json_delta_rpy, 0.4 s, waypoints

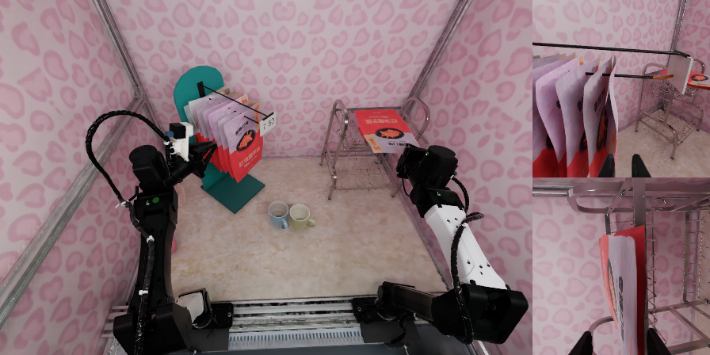R 391 -391 369, 95 -26 -20, -20 3 -98, 37. L 348 238 450, 75 -66 3, -66 -75 7, 14. Camera -145 95 870, 66 -2 -75, -3 -100 0

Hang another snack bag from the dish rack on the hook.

{"right": {"position": {"x": 18.3, "y": -4.3, "z": -1.1}, "rotation": {"roll": 0.2, "pitch": 0.7, "yaw": -0.3}, "grip": 0.38}, "left": {"position": {"x": 0.2, "y": 0.0, "z": 0.1}}}
